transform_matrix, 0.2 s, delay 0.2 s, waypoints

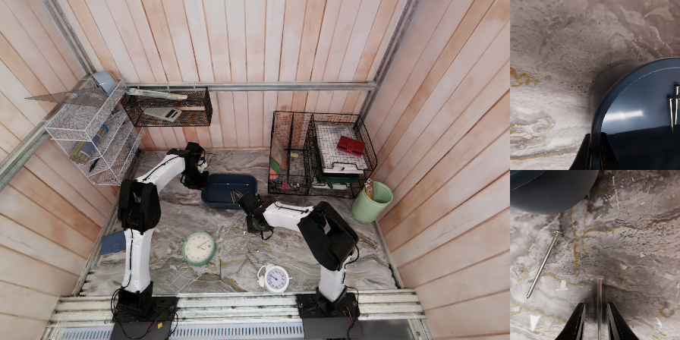R 289 -81 14, 30 5 -95, 13 -99 -1, 20. L 460 160 55, 11 -19 -98, -7 -98 18, 5. Camera -119 -63 882, 63 -1 -77, -2 -100 -1
right matrix: 0.946 0.129 0.298 0.289 0.120 -0.992 0.046 -0.081 0.301 -0.008 -0.954 0.014; gripper: 0.020
left matrix: 0.991 -0.066 0.113 0.460 -0.044 -0.981 -0.189 0.160 0.123 0.183 -0.975 0.055; gripper: 0.005

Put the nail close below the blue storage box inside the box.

right matrix: 0.960 0.112 0.255 0.284 0.112 -0.994 0.016 -0.085 0.255 0.013 -0.967 0.008; gripper: 0.000
left matrix: 0.994 -0.050 0.101 0.459 -0.032 -0.985 -0.171 0.162 0.108 0.167 -0.980 0.051; gripper: 0.000
